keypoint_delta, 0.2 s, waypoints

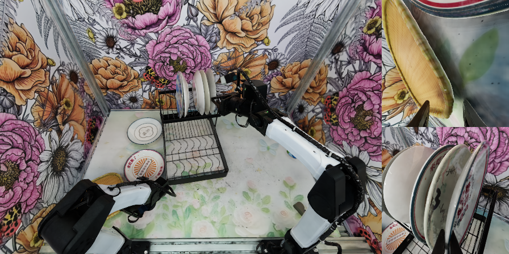R 98 472 548, -66 31 68, 75 19 64, 5. L -274 768 220, -69 71 13, 69 70 -18, 42. Camera 794, 0 76 65, 100 0 0

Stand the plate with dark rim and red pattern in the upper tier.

R499499497495497496509499508 L489498508471470516529528500
